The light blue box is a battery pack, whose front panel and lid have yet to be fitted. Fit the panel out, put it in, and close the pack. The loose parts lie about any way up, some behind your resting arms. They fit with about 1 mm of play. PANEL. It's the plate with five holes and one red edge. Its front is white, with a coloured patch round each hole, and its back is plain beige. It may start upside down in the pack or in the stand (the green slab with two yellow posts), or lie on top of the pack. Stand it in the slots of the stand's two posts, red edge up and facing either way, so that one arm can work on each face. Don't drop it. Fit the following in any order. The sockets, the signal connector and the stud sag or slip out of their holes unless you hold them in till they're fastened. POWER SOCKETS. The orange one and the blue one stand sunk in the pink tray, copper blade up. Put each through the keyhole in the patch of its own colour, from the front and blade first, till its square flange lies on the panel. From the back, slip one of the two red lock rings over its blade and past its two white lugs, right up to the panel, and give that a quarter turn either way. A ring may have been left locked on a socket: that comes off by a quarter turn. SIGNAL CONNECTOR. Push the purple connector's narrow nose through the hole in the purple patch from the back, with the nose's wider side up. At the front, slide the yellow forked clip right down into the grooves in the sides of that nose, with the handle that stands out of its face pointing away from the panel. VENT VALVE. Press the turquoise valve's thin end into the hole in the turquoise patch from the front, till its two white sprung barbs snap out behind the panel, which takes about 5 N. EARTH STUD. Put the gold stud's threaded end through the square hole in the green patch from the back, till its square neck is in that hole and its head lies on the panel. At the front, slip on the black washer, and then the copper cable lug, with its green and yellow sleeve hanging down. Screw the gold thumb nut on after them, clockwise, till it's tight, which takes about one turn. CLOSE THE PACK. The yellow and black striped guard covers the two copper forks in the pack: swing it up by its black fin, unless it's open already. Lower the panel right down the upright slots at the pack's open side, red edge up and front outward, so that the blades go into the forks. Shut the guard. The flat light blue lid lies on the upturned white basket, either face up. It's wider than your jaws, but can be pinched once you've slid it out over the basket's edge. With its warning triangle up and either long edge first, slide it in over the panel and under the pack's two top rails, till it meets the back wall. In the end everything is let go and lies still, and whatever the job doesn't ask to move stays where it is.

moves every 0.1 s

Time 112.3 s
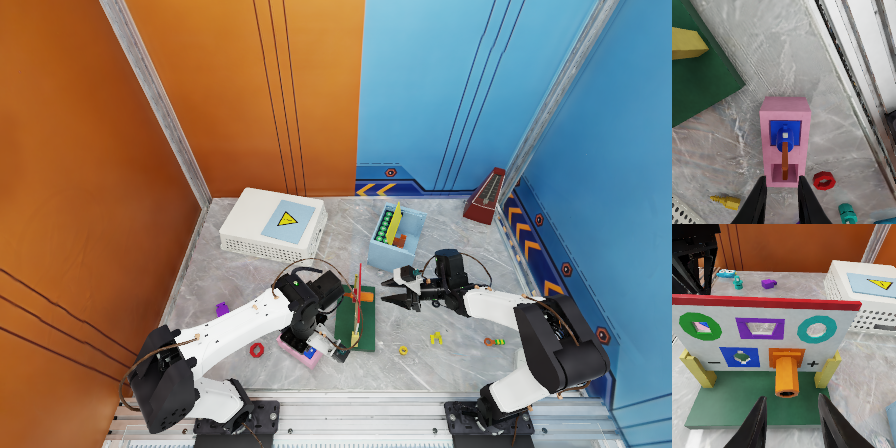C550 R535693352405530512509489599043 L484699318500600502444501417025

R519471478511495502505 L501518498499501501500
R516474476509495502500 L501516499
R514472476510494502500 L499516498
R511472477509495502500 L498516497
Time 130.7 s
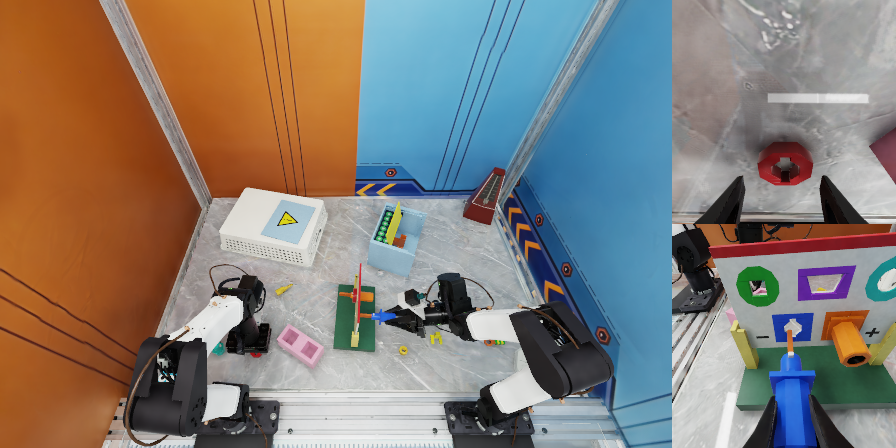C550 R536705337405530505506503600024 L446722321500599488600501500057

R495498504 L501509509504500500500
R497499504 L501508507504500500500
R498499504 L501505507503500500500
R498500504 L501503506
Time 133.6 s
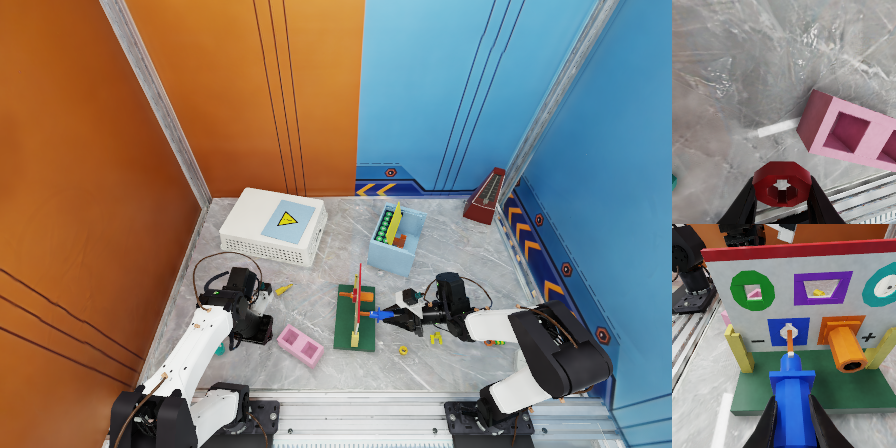C550 R535704338405530506507501600024 L455707327520597510595483475037

L530489509515520480490
L530489511516520480490
L530488512517520480490
L530488512518520480490
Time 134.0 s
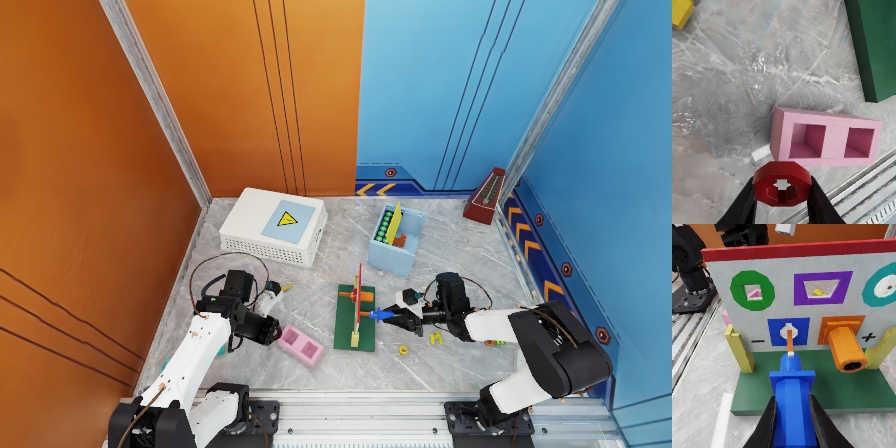C550 R535704338405530506507501600024 L462706328537591517586473456037

L530487513518520479490
L530487513519520479490
L531486513520520479490
L531487513520520479490
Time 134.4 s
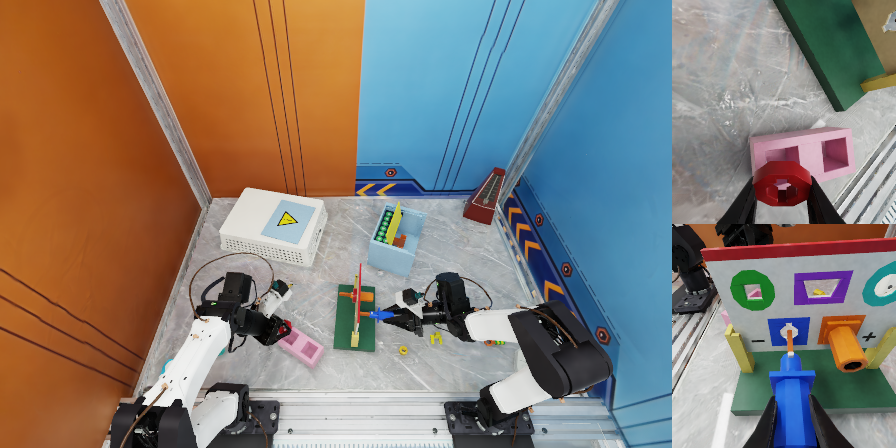C550 R535704338405530506507502600024 L469704331555581521572467439037

L530486513520520478490
L530487514520520478490
L530486513520520478490
L530486513521520478490
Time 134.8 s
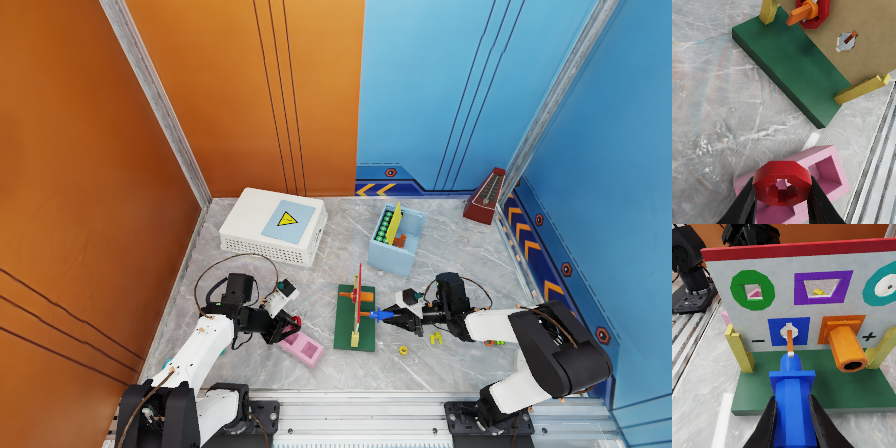C550 R535704338405530506507502600024 L476704333570568520555466424037

L530485512522521477490
L530485511522521477490
L529484510522521477490
L529484510523521477490
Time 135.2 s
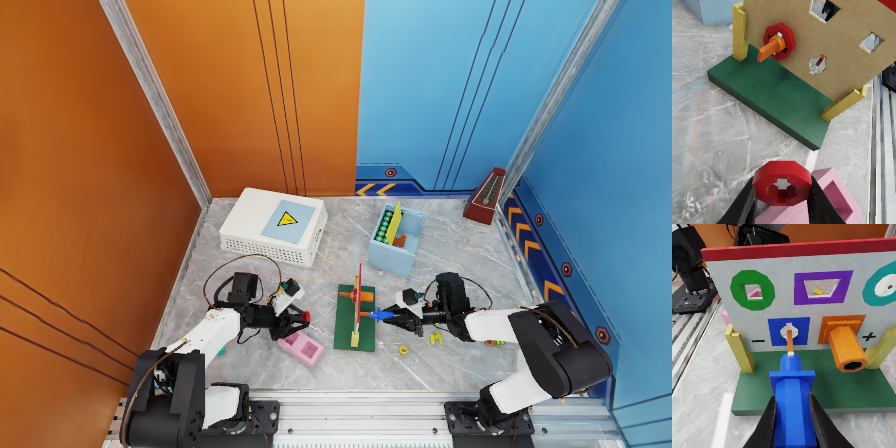C550 R535704338405530506507502600024 L482704336582555517539468414037

L529484509523521477490
L528485507523521477490
L527485506523520477490
L520484504519516481490
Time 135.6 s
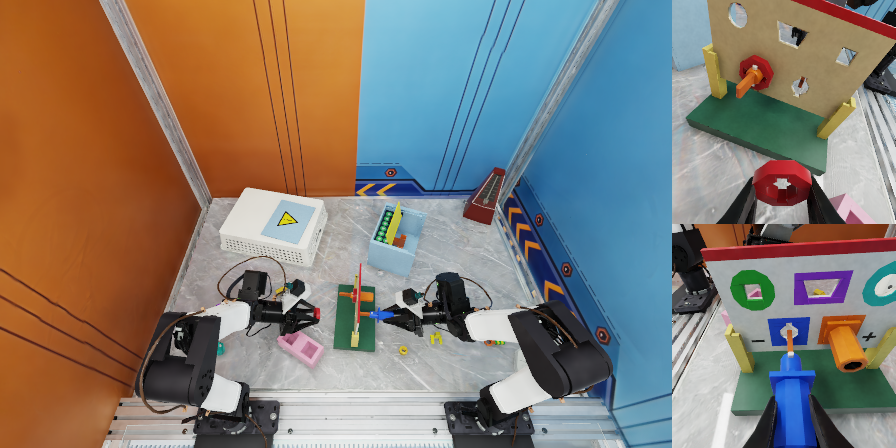C550 R535704338405530506507502600024 L490705339592537508517478404037

L517484503518514482490
L515484502517513484490
L514487501515513485490
L513488500513512486490
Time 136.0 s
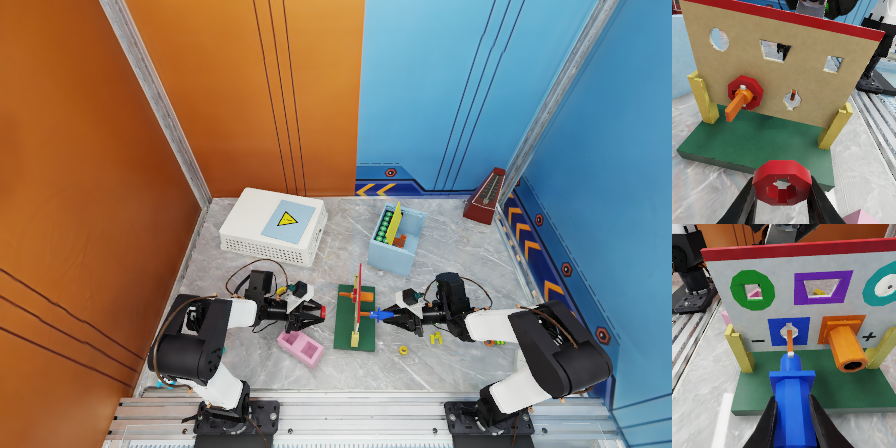C550 R535704338405530506507502600024 L494705340596528502506486401037

L512486501513512486490
L512485503513512486490
L511485503513511486490
L508486502512509488490
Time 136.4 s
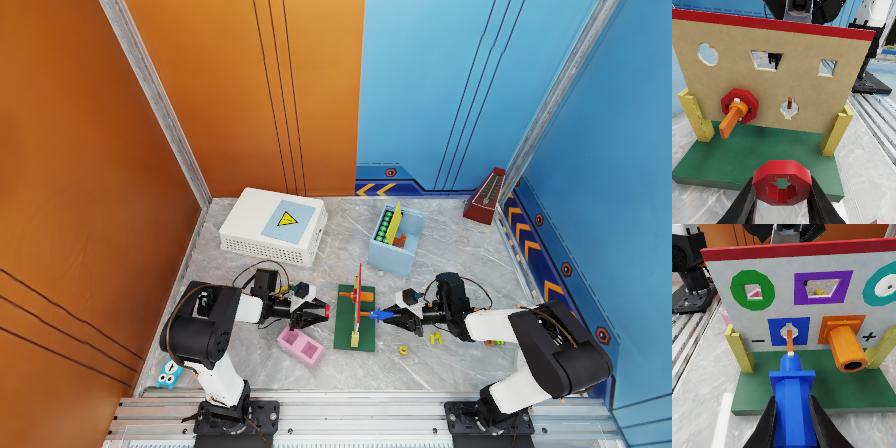C550 R535704338405530506507502600024 L496705341598521497499492400037

L505486499509507490490
L503486498507506492490
L503488497505505493490
L502490497503505494490
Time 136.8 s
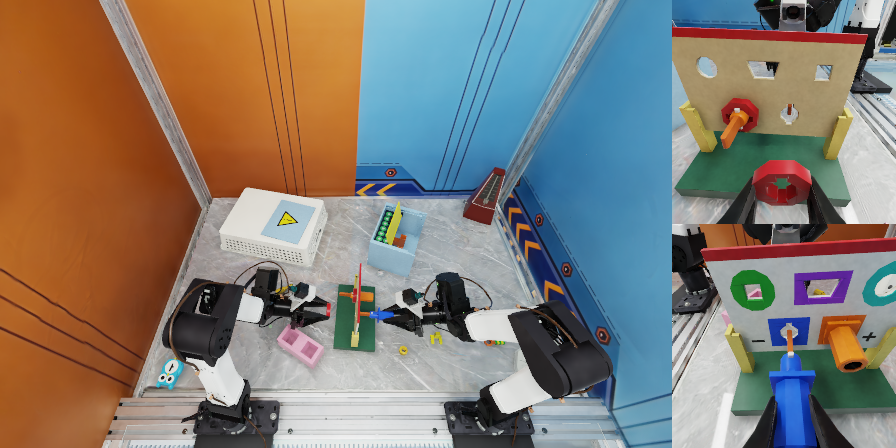C550 R535704338405530506507502600024 L497704342598518496496498400037

L502490497503505494490
L501492497501504495490
L501495498501503497490
L500497499
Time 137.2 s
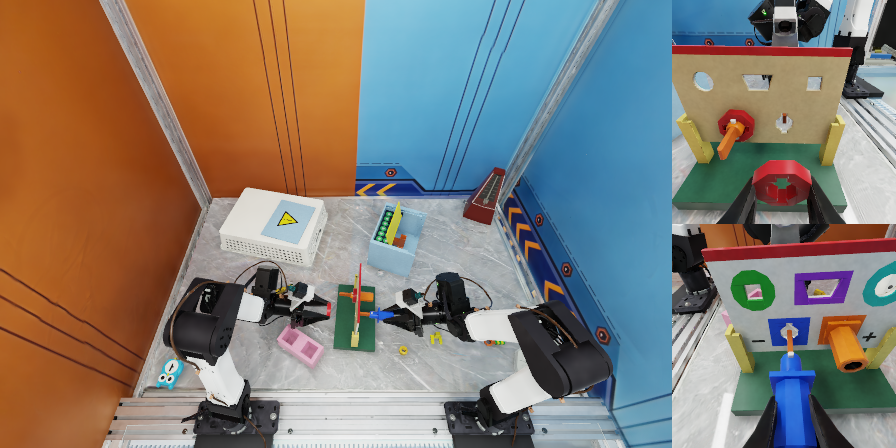C550 R535704338405530506507502600024 L498702341599513493493500400037

hold
hold
L500502499
hold
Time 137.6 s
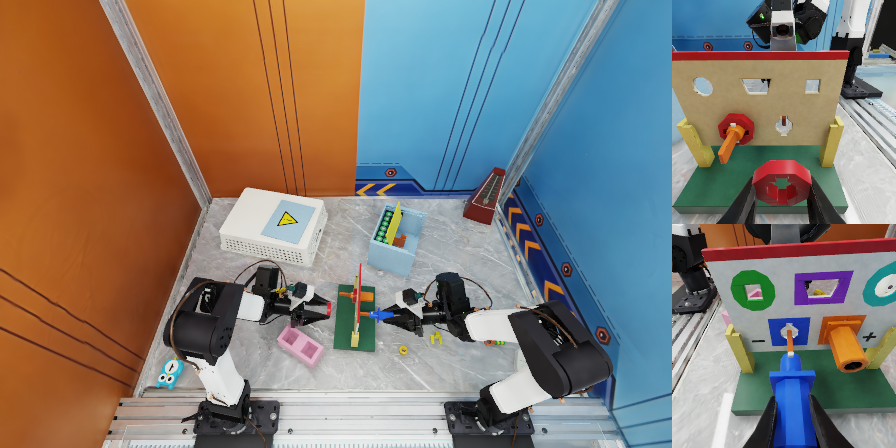C550 R535704338405530506507502600024 L498701341599513492492501400037

hold
hold
R497500500 L500504500
R495500501 L500506500
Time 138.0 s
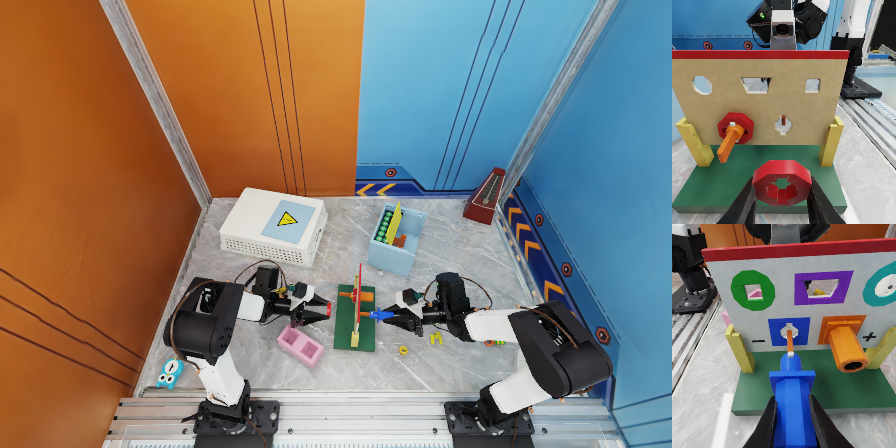C550 R535704338405530506507502600024 L498702341599513492492500400037

R495500501 L500505500
R496500502 L500503500
R498501503
R498501503
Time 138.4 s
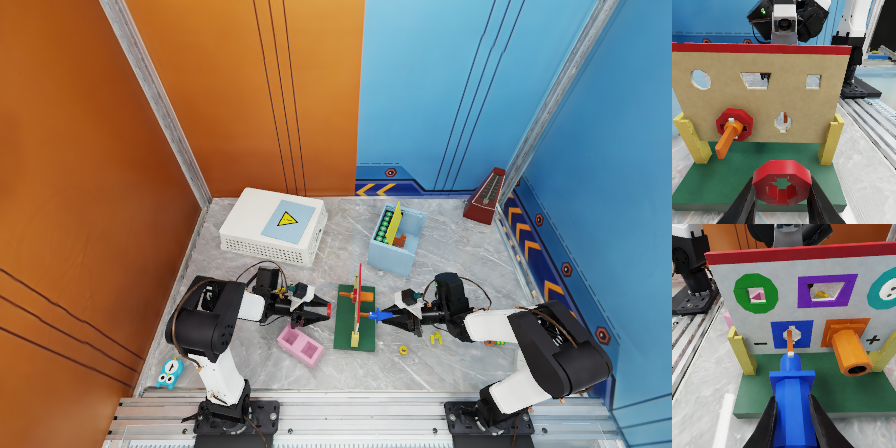C550 R534704338405530505506502600024 L498703341599513492492499400037

R498501503
R498501503
R499502503
R499502502 L500502499
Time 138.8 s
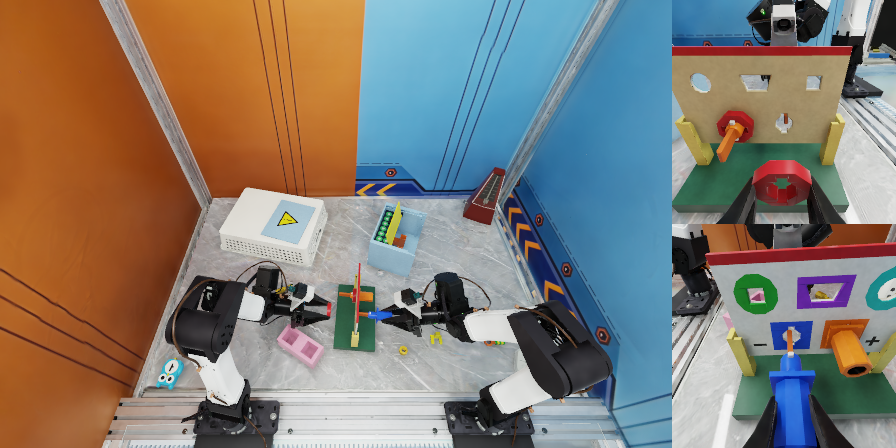C550 R534704338405530506507502600024 L498703341599513492492501400037

R500502502 L500502499
R500502502
R500502501
hold
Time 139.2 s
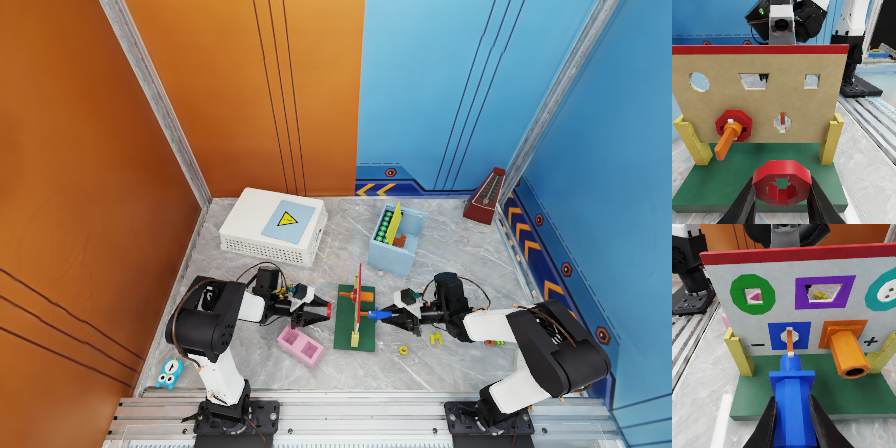C550 R534704338405530506507501600024 L498703341599513492492501400037

hold
hold
R497501500
R493501500
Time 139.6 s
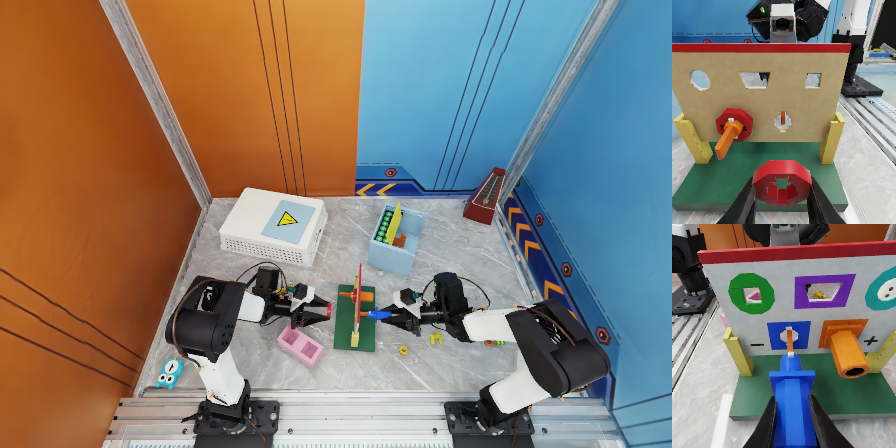C550 R533705338405530506507501600024 L498703341599513492492500400037

R490501500
R488499502
R492498503
R492498503
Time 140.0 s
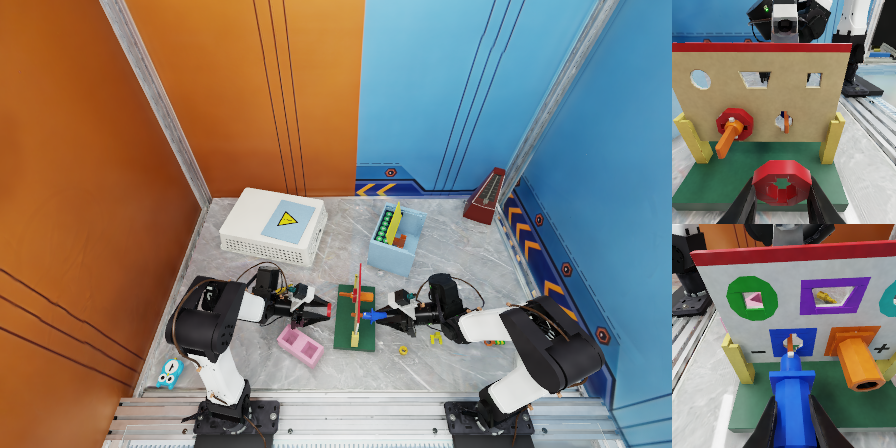C550 R530705338405531506506501600024 L498703341599513492492500400037

R492498504
R492498503
R493498504
R493498503
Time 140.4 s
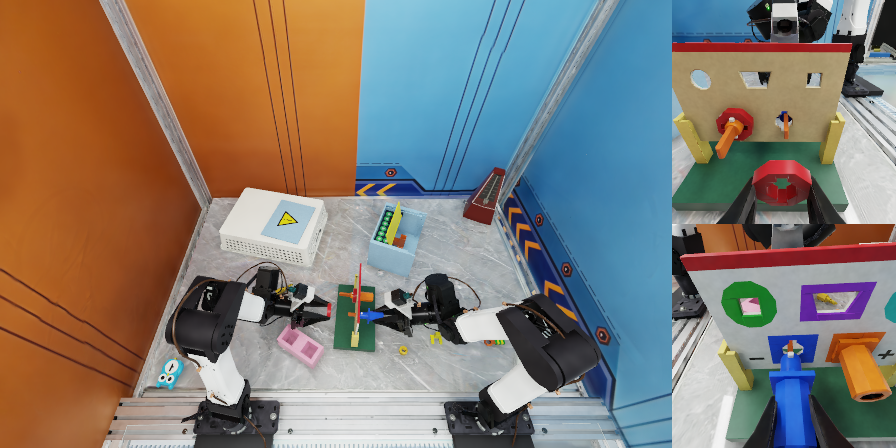C550 R528705338405531506507502600024 L498703341599513492492500400037

R493498503
R492497503
R495498503
R497498503
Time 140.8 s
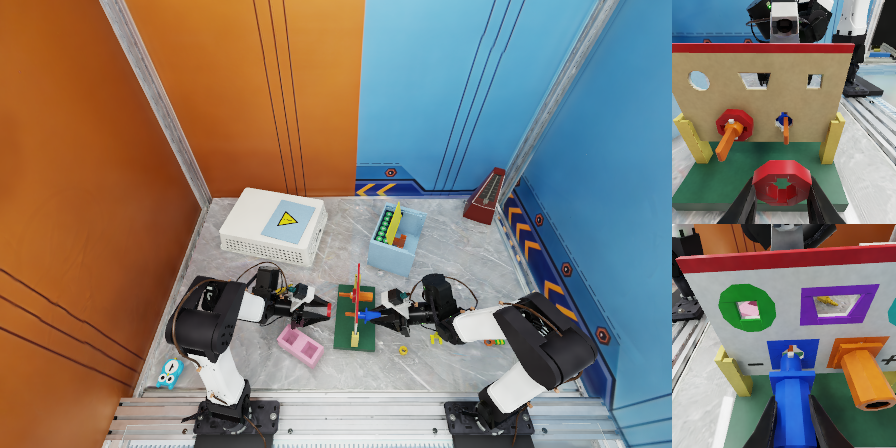C550 R526705338405531506507502600024 L498703341599513492492500400037

R498498503
R498498503
R498498502
R498498502
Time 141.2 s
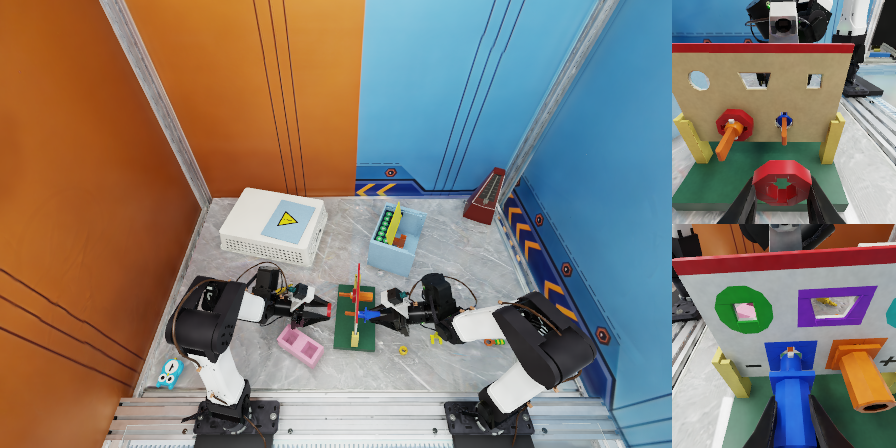C550 R526705339405531506507502600024 L498703341599513492492500400037

R499498501
hold
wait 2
R497499501
R493499501
